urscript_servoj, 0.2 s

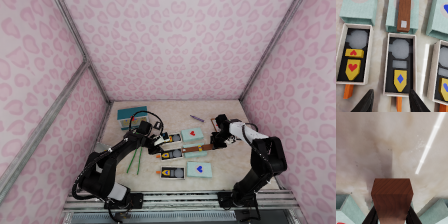R joints 8 98 65 -55 -12 91, 292 -227 50, -2 21 -98, -99 -12 0, 34. L joints -20 86 51 -32 33 49, 267 105 90, 10 -62 -78, -97 -22 5, 48. Camera -112 66 893, 64 0 -77, -1 -100 0
servoj([0.1426, 1.7157, 1.1272, -0.9665, -0.2077, 1.5887]) # right
rq_move(162) # right
servoj([-0.3574, 1.4955, 0.8875, -0.5630, 0.5819, 0.8571]) # left
rq_move(123) # left

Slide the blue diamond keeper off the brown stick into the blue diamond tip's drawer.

rq_move(255) # right
servoj([-0.4913, 1.5449, 0.9687, -0.4786, 0.5005, 0.7082]) # left
rq_move(120) # left
